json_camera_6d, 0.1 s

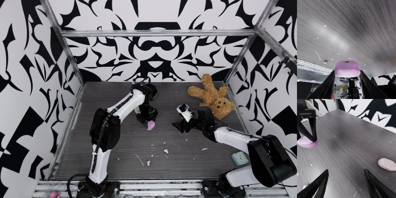R 171 121 884, -65 -7 76, 64 -58 50, 80. L 8 138 855, 21 74 64, 72 -56 41, 58. Camera 879, 1 -62 -78
{"right": {"position": [0.171, 0.121, 0.884], "rotation": [-0.403, -0.813, -0.421, 0.643, -0.579, 0.502], "gripper": 0.080}, "left": {"position": [0.008, 0.138, 0.855], "rotation": [-0.657, -0.378, 0.652, 0.724, -0.556, 0.408], "gripper": 0.058}}

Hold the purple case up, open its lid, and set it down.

{"right": {"position": [0.135, 0.121, 0.851], "rotation": [-0.416, -0.753, -0.510, 0.500, -0.658, 0.563], "gripper": 0.081}, "left": {"position": [0.009, 0.129, 0.845], "rotation": [-0.749, -0.264, 0.607, 0.601, -0.656, 0.457], "gripper": 0.054}}
